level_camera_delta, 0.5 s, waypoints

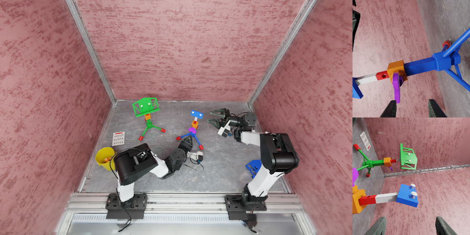R 203 594 491, -98 -5 17, 7 -99 10, 59. L 94 719 423, 44 10 89, -23 97 1, 38. Camera 863, 2 78 63, 100 -3 0

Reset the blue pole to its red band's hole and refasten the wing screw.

R500507502493500500501 L500481505511494495499
